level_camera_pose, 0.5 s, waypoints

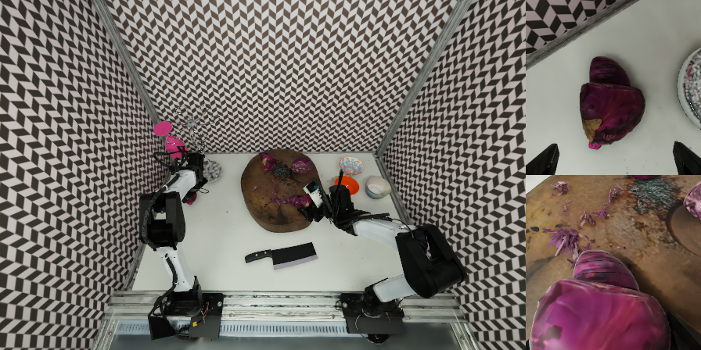R 165 779 463, -57 59 58, 72 1 69, 83. L -350 788 548, -46 83 30, 56 1 83, 93. Camera 882, -2 78 62, 100 2 0
R541695366443559558572501569083 L412697387454583530556501583093

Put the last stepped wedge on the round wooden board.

R541695366443559558572501569073 L408706390454583531557501582094
